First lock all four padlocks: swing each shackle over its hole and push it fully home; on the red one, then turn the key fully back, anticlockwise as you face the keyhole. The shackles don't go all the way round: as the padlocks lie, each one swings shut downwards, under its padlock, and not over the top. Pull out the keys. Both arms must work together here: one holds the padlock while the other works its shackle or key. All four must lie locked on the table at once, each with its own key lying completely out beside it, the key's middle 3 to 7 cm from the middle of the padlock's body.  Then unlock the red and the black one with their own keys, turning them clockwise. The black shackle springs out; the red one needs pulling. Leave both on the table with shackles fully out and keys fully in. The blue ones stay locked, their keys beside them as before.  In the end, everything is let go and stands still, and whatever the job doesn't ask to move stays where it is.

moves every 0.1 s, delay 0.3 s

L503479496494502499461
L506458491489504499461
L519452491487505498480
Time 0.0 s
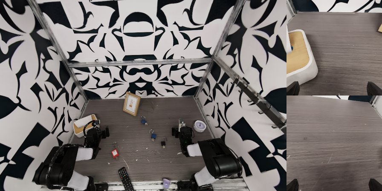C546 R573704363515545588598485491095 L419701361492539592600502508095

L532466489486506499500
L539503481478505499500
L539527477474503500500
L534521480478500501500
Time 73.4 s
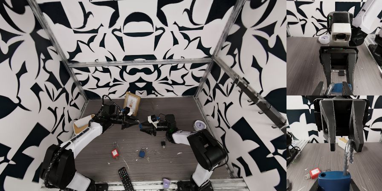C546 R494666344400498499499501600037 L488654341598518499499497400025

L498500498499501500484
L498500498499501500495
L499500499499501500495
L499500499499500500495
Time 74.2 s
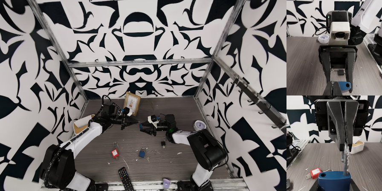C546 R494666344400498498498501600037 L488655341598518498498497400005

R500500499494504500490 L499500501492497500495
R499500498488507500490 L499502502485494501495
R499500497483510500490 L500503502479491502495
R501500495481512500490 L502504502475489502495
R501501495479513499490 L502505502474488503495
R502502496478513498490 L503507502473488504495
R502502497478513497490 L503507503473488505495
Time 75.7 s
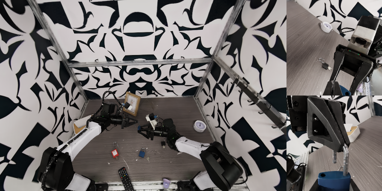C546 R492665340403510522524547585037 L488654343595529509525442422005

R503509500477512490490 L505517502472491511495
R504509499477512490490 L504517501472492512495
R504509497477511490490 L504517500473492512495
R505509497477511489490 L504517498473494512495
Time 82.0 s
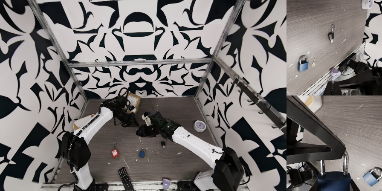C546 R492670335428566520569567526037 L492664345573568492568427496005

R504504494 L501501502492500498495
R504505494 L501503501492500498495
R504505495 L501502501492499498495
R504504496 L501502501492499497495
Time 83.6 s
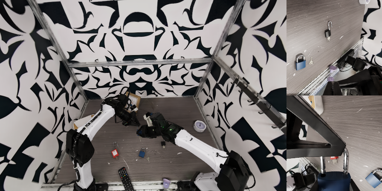C546 R493669335427563526568570523037 L493662346574566486566425495005

R500503497 L498501500
R500502497
R500502497
R500501499498498504490 L499502498502501497495
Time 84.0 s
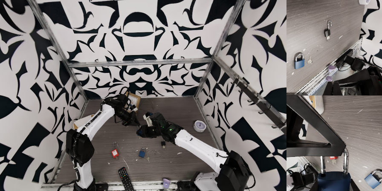C546 R493669335427563526568569525037 L493662346574566486566425497005

R500500501497497509490 L499503496502502492495
R499499503498498506490 L500502495503502494495
R498493506500500503490 L500495496505501498495
R497489511 L499491496506501501495
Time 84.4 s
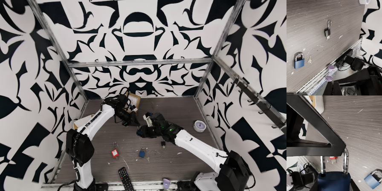C546 R493670334426563525567569525037 L493663345575565485565424499005

R496488513502501501490 L499491494506501502495
R496489514502501500490 L499492493506501503495
R496490515502502499490 L500494491506501504495
R496491515502503499490 L500495491506501504495
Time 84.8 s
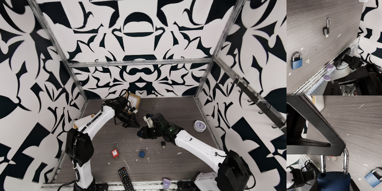C546 R494671334425562522566571525037 L493665345577562483563422501005

R497492515502503500490 L501495491505502504495
R497492515502504500490 L501496492505502504495
R497492515502505499490 L501496492506503504495
R497492516502505499490 L501496492506503504495
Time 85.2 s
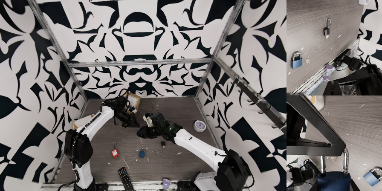C546 R493671334426564521567569527037 L492664345576563485564423503005

R497492516502505499490 L500496493506503505495
R498492515502505500490 L501496493506503505495
R499493513501506500490 L502497493505503504495
R500494513501507500490 L503498493503504503495
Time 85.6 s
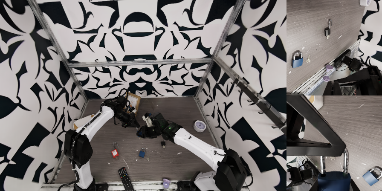C546 R493670334427565520568568528037 L492664345575564486565424504005

R500495513501507500490 L504498494502504502495
R500494513501507500490 L504498494502504502495
R501495513500507499490 L504499494502504502495
R501496513500507501490 L504500493502504501495
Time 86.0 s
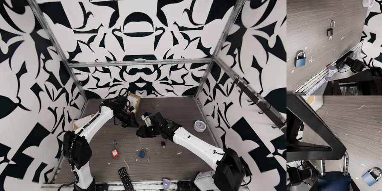C546 R492670334428566520569566529037 L491663344573568488568427502005

R501496512499506503490 L503501493502504499495
R500497511499505504490 L503501494502503497495
R500496512499505505490 L503501494502503496495
R500496512499505506490 L503501493502504496495
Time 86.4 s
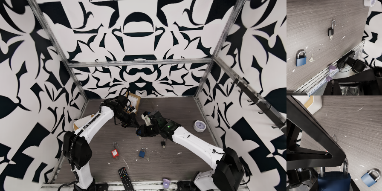C546 R492669335429567522570565529037 L492663344572569488569428501005

R500495512499505507490 L503500494501504496495
R501495513499505508490 L503500494501504495495
R501495513499505508490 L503500493501504494495
R501495510499505507490 L503499497501504495495
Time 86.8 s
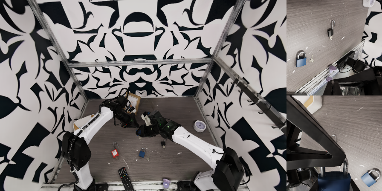C546 R492669335429567521570565529037 L492663343572568489568427500005

R501494507499505507490 L502496500501504496495
R501493508500506506490 L502496501501504496495
R502494505500506506490 L502495503501504497495
R503496501499506505490 L503496505500504497495
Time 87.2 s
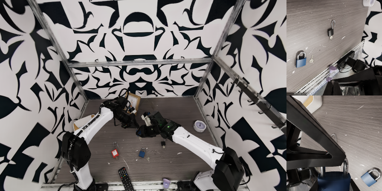C546 R492670335428567520570566529037 L492664343573568489568427500005

R504498498498506504490 L503496507499504497495
R505500495498505502490 L503498508498503496495
R506502493497504502490 L503499509498502495495
R505502493498503501490 L503499507498502495495
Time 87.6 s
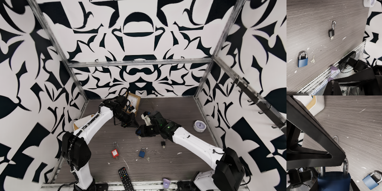C546 R492669336427564523568567529037 L491662344571569489570428498005

R505503493498502501490 L503500507498501495495
R505502493498502501490 L503499508498500495495
R505503493497501501490 L503500507498500495495
R505503493497501501490 L503500508498500495495
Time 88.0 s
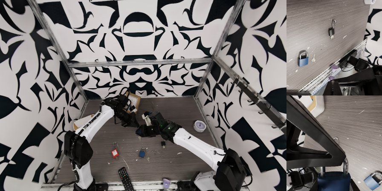C546 R492669336427564525568568528037 L492662344570570487570429496005

R505503493 L503500508498500495495
R505503493 L503500508498500495495
R505503493 L503500508499500495495
R505503493 L503500508499499495495
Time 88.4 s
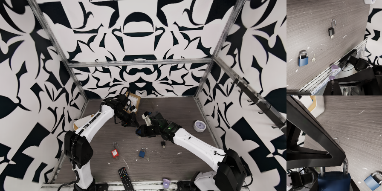C546 R492669336427564525568568528037 L492662344570570487570429496005

R504502493 L502499508499499495495
R504502494 L502499508499499495495
R504502494 L502499508499499495495
R505502494 L502499508499499495495
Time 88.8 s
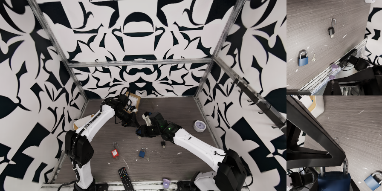C546 R492669335427563525568568527037 L492662344570570486570429496005

R504502494 L502499508499499495495
R504502494 L502499508500499495495
R504502494 L501498508500499495495
R503501494 L501499508500499496495
R503502494 L501499508500499496495
R503502494 L501499508500499496495
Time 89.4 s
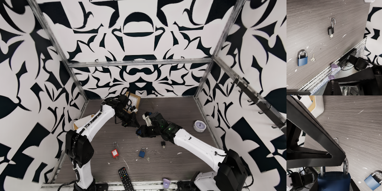C546 R492669335427563526568568526037 L492662344571569485569428497005

R503502494 L501499508500499496495
R503502494 L501499508500499496495
R503502494 L501499508500499496495
R503502494 L501499508500499496495
R503502494 L501499508500499496495
R503501497 L501499506500499496514
R502501500 L502500503500499496511
R502501499 L499498504500499496535
R492497490498495503490 L498498509504499498525
R485494484497491505490 L492493513506499498514
R483493482497490506490 L489488517508499498500
R482492480495489509490 L485480514511497495500
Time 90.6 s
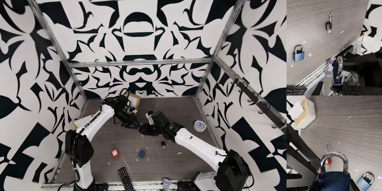C546 R497671340433567532574564521037 L491662342572566481568427502034

R483491479493489512490 L482477509513495493500
R484491479490488518490 L486485500514494487500
R484490479489487525490 L492493495515494482500
R484485481490487530490 L501502496515494477500
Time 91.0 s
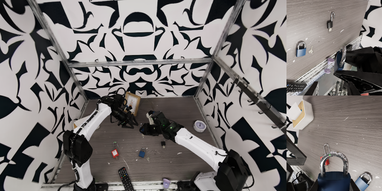C546 R498671340433567532574564519037 L485657342574565483567426506041

R481477480492486534490 L507505502516493475500
R479469480494485537490 L510505505516492473500
R478464481496485538490 L511501506517491472500
R480463480497485538490 L512496506518490471500
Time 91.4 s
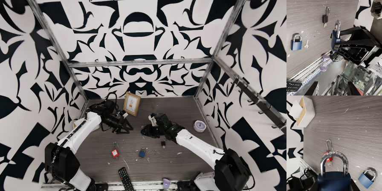C546 R500678338425561525564576509037 L479658331584553490554416509041

R481462480497485537490 L513492507518489471500
R483463481500485530490 L512487513517491477500
R484465481501485527490 L513486510516491478500
R486470482501486525490 L513485506515491478500
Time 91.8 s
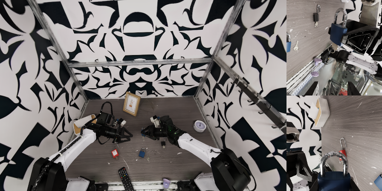C546 R499678338412543522545589503037 L479664326593537498537408512041

R488478481500486522490 L512483506516491479500
R490481481500486518490 L511480506516493482500
R490478481502487516490 L510478505516493483500
R491478480503487515490 L509475505516492484500
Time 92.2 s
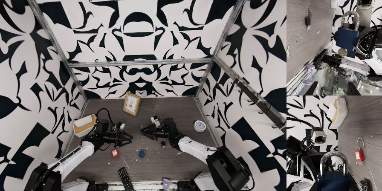C546 R497674337405524521525597500037 L479667324597524507523404514041

R493482480503487515490 L508473506516492485500
R493486480502487514490 L507475507516491485500
R494487480502488513490 L506477506515490486500
R494485479504488510490 L505479508514491488500
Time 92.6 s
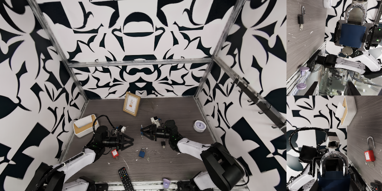C546 R496672337403513520513599497037 L481669321599514510512402515041

R494484479506488508490 L503478509513492490500
R494486480506488506490 L502477511514493492500
R494491480505488504490 L501481510513494493500
R494494480504488503490 L501484508512494494500
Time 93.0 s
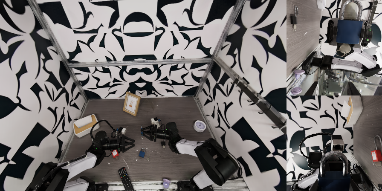C546 R496672337402506520504600494037 L482668320599507514505401514041

R494497482504489502490 L501484508511495494500
R496498485503491501490 L501485507511495495500
R497499489502493500490 L501484505511497495500
R498500492501496500490 L501484503511498495500
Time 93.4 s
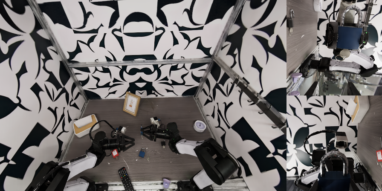C546 R495669336401501517501600497037 L482667321599504516503401512041

R498500496 L500485501510499496500
L500487500508500496500
L500489500507500497500
L500492499505501498500
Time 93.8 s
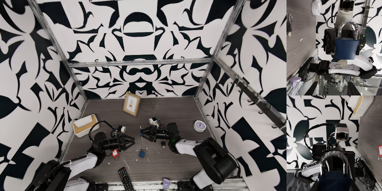C546 R494669333401500510500600499037 L482666322598502519501400509041

R501501502 L500496499503501499500
hold
hold
hold
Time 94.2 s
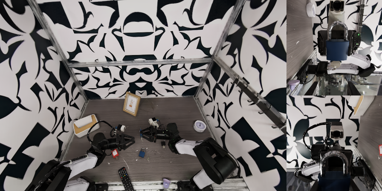C546 R494669333400500510500600499037 L482663322598499520498400503041

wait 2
L507500502
L514499502
L517498504
L516494507
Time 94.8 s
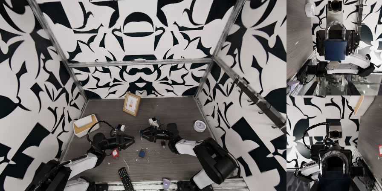C546 R494669333400500510500600499037 L482663321598498520498400502041

L512493509503497499500
L511494509503497499500
L511493508503498499500
L508492508503498499500
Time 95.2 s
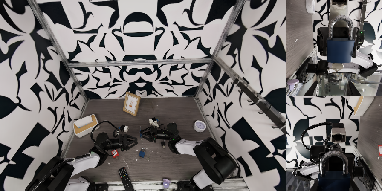C546 R494669332400500510500600499037 L487664321599499517499400504041

L508490507504498498500
L509491507503498499500
L508492506503498499500
L506492507503498499500
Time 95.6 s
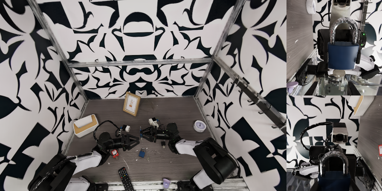C546 R494669333400500510500600499037 L489665321598500517499400504041

L503494507503498499500
L503494506503498499500
L502493505503499499500
L502492505503499499500
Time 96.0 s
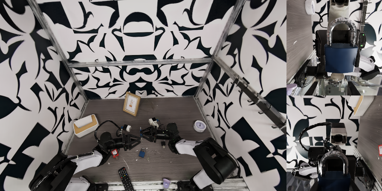C546 R494669333401500510500600499037 L491665322598500518499400504041

L502492504503499499500
L501495502
hold
hold
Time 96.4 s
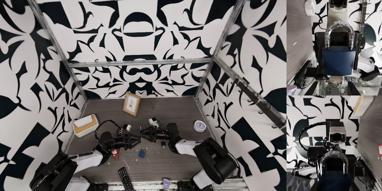C546 R494669333401500510500600499037 L491664322598499518498400503041

hold
L500499500500500500494
L500499500500500500494
L500499499500500500489
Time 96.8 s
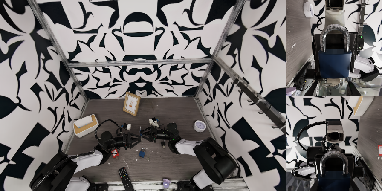C546 R494669333401500510500600499037 L492663323598499519498400502041

L500499499500500500492
hold
hold
hold
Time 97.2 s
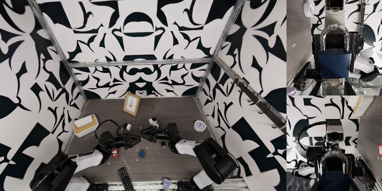C546 R494669333401500510500600499037 L492663323598499519498400501029

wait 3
L502501501
L504501501
L506500501
L507501502
L506502503
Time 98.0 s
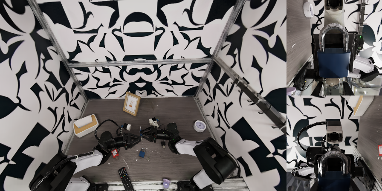C546 R494669333401500510500600499037 L492663323598499519498400501029

L504504503
L503504503499500500494
L502504503499500500494
L502503503499500500487
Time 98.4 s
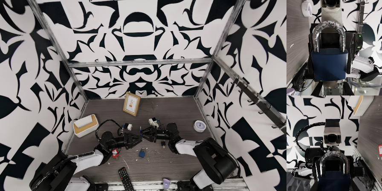C546 R494669333401500510500600499037 L493662322598498519498400501029

L501500502500500499487
L501499501500500499489
L501499501500500499490
L501499500500500500494
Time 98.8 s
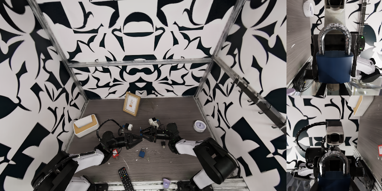C546 R494669333401500510500600499037 L494663323598499519499400502018

L500499500500500500494
R499499500 L500499499500501500494
R499499501 L500499499500501500504
R499499502500501499490 L500500498500502501500
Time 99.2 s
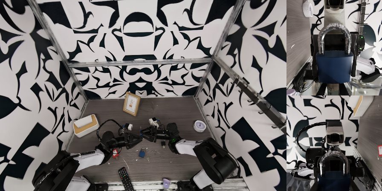C546 R494669333401500511500600499037 L494663323598498519498400501018

R499500503500501498490 L500500497500502502500
R499499504500502498490 L500500496500503502500
R499497505501503499490 L499498495501503501500
R498495506502503500490 L499496493502504500500
R498494507502504501490 L498495491502505499500
R498494509502505501490 L498495489503506499500
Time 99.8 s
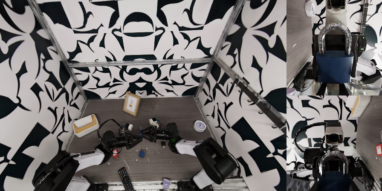C546 R495670333401502511502600497037 L494664324598501519500400504018

R498494511502506501490 L497495487503508499500
R498494513502508501490 L497495484503509499500
R498494516502509501490 L497495482503510499500
R499494518502510501490 L497495480503511499500
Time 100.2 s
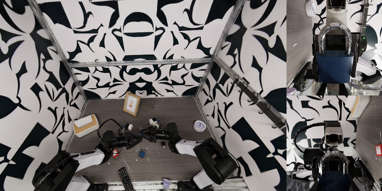C546 R494670333401502512502600497037 L494664324598501519500400504018

R500494520502511501490 L497495478503512499500
R500494519502510501490 L497495478503512499500
R500494518502510501490 L498495479503511499500
R500494516502509501490 L499495479503510499500
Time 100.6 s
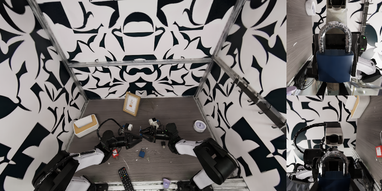C546 R494670334401502513502600497037 L493664323598501517500400504018

R500494512502506501490 L499495484503507499500
R499494509502503501490 L498496487503505499500
R499494507 L497498491502504499500
R499494505 L498500494
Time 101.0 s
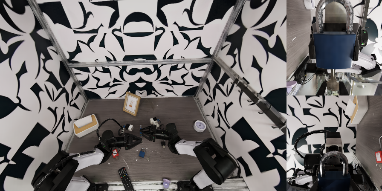C546 R494670336402502520502600497037 L493664321599500511500400504018

R498495504 L498503496
R499497502 L498504498
L498504500
L499503501
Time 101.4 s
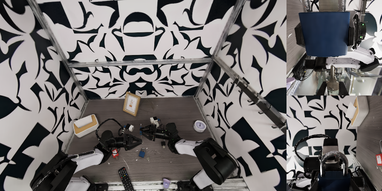C546 R494669338402502522501600498037 L493662318600498506498400501018

hold
hold
hold
hold
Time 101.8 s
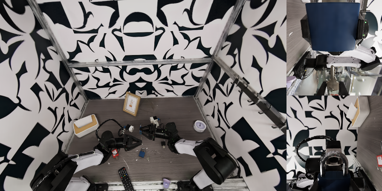C546 R494669338402501522501600499037 L493662318600499506498400502018

R510500501500500492490 L492502498500499508500
R520501502500500484490 L484503495500499516500
R530501503500500477490 L478507496499499523500
R533501499501499474490 L478514500497500527500
R533514496497497471490 L485533504493500531500
R533528492493497469490 L490548505489500534500
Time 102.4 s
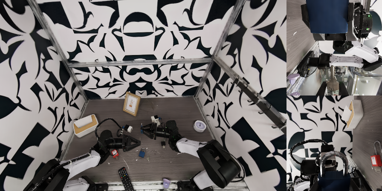C546 R497668341403509524509600500037 L491661316600504507505400498018

R534535491490497468490 L495549507490500534500
R535534489491497468490 L497546508492500533500
R536531491493497468490 L498540508494500532500
R536534493493498468490 L498536508496500532500
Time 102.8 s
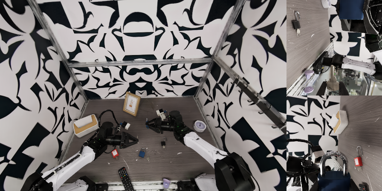C546 R507665345409531527533594505037 L489663320596528509529404497018

R536537494492499468490 L498534510496499532500
R536536494491499468490 L497533511497499532500
R536532495492499469490 L495534511496499532500
R536529496493499469490 L494533511496498532500
